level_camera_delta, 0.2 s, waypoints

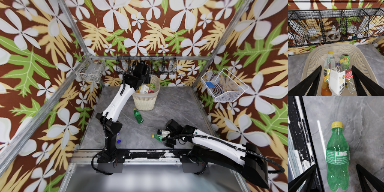R 174 744 168, -36 93 5, 19 2 98, 95. L -1 433 535, 17 53 83, 98 -3 -18, 74. Camera 797, 0 78 63, 100 0 0

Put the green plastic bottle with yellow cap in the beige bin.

R485521506503499503492 L487499472506498497501
